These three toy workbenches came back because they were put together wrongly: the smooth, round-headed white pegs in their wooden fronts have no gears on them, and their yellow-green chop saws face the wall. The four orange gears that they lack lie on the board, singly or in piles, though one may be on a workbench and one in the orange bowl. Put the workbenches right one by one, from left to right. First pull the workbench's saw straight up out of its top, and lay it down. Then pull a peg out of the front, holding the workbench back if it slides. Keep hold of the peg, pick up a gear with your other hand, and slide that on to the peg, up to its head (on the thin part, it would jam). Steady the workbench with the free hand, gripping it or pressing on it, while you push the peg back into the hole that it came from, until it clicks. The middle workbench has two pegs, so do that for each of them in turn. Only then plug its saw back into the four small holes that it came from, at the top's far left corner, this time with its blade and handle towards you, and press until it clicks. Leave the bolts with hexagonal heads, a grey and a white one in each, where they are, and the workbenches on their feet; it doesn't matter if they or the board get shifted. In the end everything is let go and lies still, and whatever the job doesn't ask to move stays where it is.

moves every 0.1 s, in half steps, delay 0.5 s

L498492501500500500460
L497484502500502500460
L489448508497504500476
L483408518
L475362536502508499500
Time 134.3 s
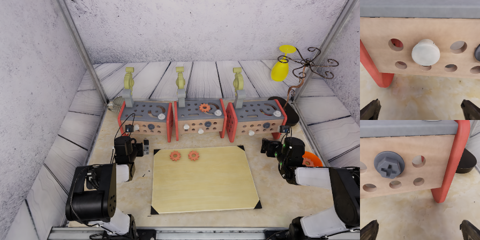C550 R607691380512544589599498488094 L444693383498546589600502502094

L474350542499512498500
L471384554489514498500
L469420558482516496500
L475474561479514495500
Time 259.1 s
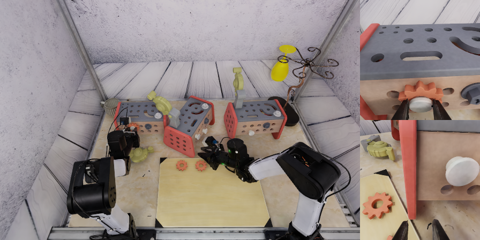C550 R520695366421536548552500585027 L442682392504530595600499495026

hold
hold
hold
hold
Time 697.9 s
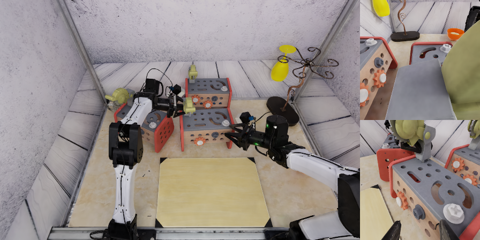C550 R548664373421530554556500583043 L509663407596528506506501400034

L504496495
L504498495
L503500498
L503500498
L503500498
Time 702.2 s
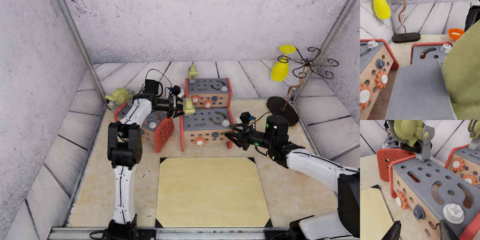C550 R548664373421530554556500583043 L509664406596526507506503400034

L500506503
L500506503
L500504503
L500506503
L498504501
L498504501
L498504501
L498504501
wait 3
L500504500
L500506500
L498522501495498504490
L497538502492496506490
L493572500482492513490
L488608501473488520490
L482642496461486529490
L476680491450482537490
L468718481440478547490
L460756473429476555490
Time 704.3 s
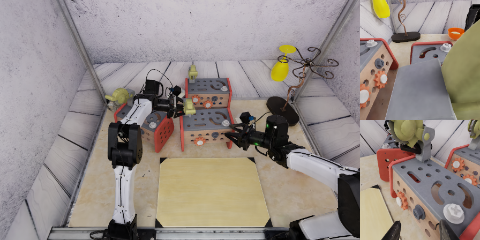C550 R548664373421530554556500583043 L509664406596527507506503400034

L451786461420474564490
L443816450412472573490
L441824444408472578490
L436832438405472580490
L439812441411472578490
L442802446416472575490
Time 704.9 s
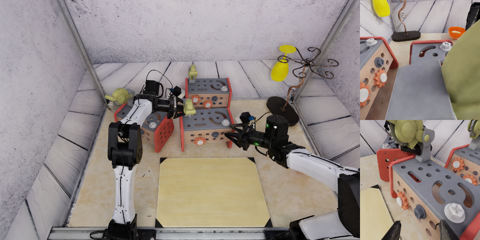C550 R548664373421530554556500583043 L509665406596528507507503400034

L452764459426476565490
L461726471438478554490
L471676484451482541490
L482634496464486529490
L490588500479490518490
L496548501489494508490
L498528501495498504490
L500508500498500501490
L502504499500500500490
L502500499502500499490
L502498499
L502498499
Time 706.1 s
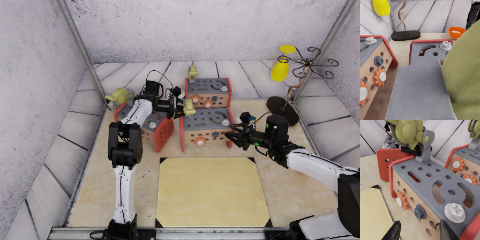C550 R548664373421530554556500583043 L509665406596527507507502400034

hold
hold
hold
hold
hold
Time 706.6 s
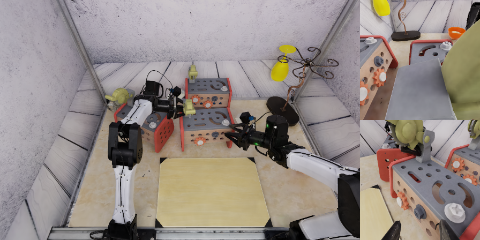C550 R548664373421530554556500583043 L509665406596527507507502400034

hold
hold
L502498499503500500517
L500498500503500500517
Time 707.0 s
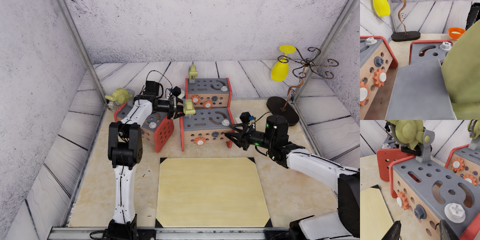C550 R548664373421530554556500583043 L509665406596526507507502400034

L500498500501500502516
L502482496502504496500
L504476495502506493500
L504476495502506493500
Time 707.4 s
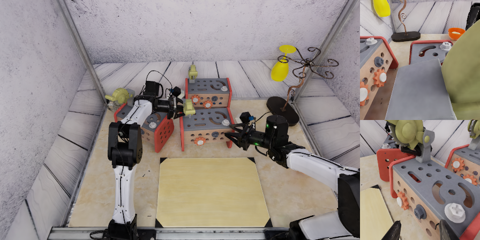C550 R548664373421530554556500583043 L509665406596526507507502400034

L504478495502506493500
L502484493501506494500
L502492493499504496500
R502500499 L502498496
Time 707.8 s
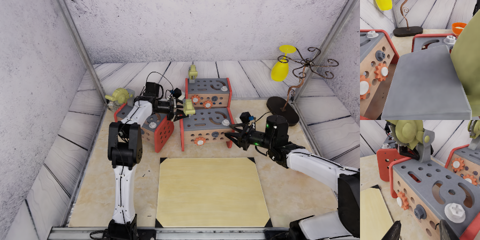C550 R548664373421530554556500583043 L508668407595530510509503400050

R509494488 L498500497
R516488478 L494500499
R530480460 L482496499
R541484445 L469490498
